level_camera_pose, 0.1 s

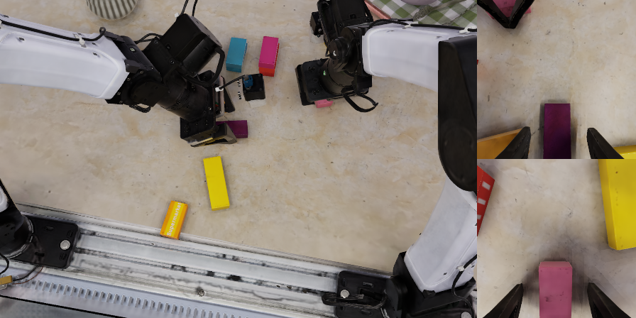R 160 701 448, -7 94 33, 98 1 21, 64. L -8 681 365, 57 82 6, 6 4 -100, 54. Camera 717, 1 92 40, 100 -1 0
R540675362493594533598501521064 L498670341557582506506504400054

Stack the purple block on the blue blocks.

R540675362493594533598501521065 L498672341557582505506502400053
